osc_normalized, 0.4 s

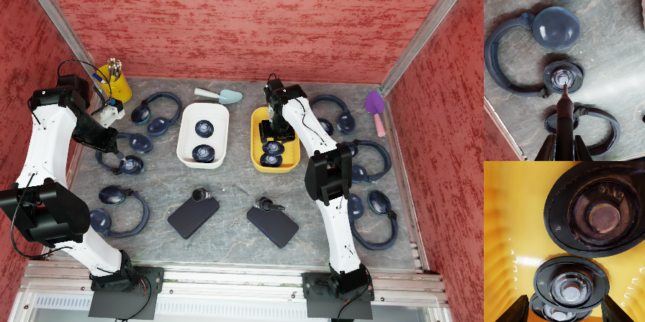R 455 -119 48, -1 8 -100, 14 -99 -8, 59. L 346 369 173, 8 -5 -100, -33 -94 2, 16. Camera -26 -18 901, 43 0 -90, 3 -100 1

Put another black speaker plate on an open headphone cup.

[-0.004, -0.004, -0.012, 0.002, -0.003, -0.002, -0.30, -0.008, 0.004, -0.003, 0.000, 0.000, 0.000, 1.00]
